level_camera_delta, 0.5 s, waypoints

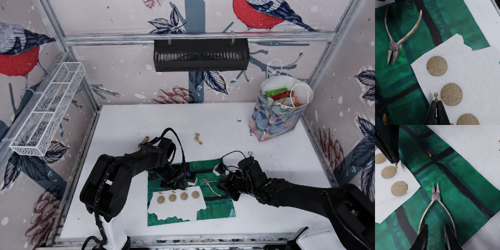R 128 835 376, -62 69 36, 50 1 86, 22. L -28 851 371, 54 82 -19, -33 0 -94, 4. Camera 886, -1 77 64, 100 1 0

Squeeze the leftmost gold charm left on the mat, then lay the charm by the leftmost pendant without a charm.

R498510496500506499499 L495505502500500500497
